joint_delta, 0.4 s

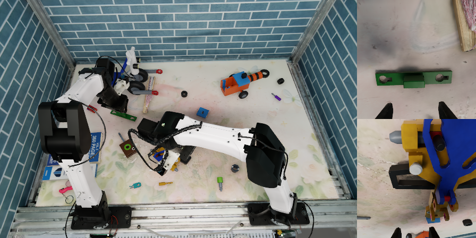R joints 64 120 102 -77 21 -76, 219 14 99, 28 -23 -93, 63 77 1, 29. L joints -2 115 90 -56 4 19, 413 277 69, 15 -8 -99, -37 -93 2, 51. Camera -100 31 833, 51 0 -86, -2 -100 -1

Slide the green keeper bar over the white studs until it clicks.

R500500500500498500499 L496516474546499497501
